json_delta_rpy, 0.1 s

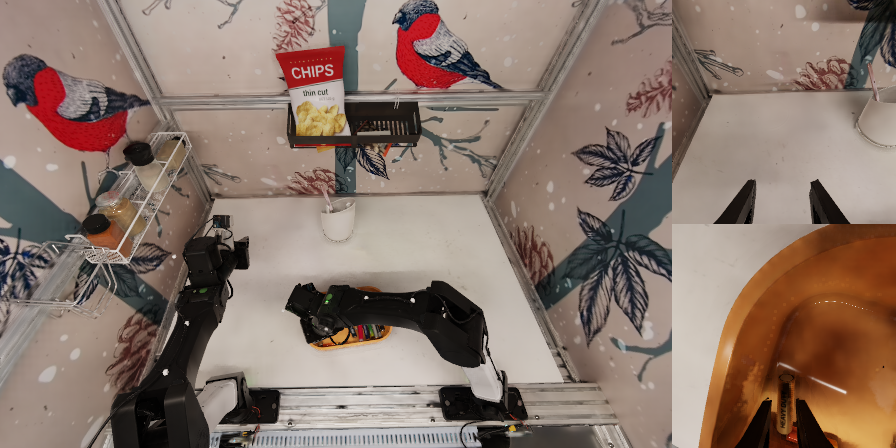R 178 111 35, 13 20 -97, 40 -91 -13, 16. L 366 323 213, 92 -6 -39, -6 -100 1, 37. Camera -109 55 858, 63 0 -77, -1 -100 -1

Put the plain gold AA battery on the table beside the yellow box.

{"right": {"position": {"x": 0.6, "y": 0.3, "z": -2.6}}, "left": {"grip": 0.43}}
